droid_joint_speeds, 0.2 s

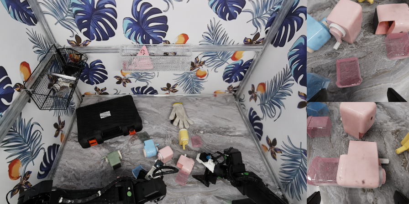R joints 7 53 14 -12 -42 -40, 200 -167 66, 38 72 -58, 88 -47 -1, 92. L joints -78 69 36 -22 -29 -32, 145 44 98, 58 -36 -73, -56 -83 -4, 76. Camera -96 56 872, 67 -1 -74, -2 -100 0

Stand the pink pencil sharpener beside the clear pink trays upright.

[0.00, 0.00, 0.00, 0.00, 0.00, 0.00, 0.00, -0.26, 0.68, 0.32, 0.14, -0.15, -0.31, 0.18]
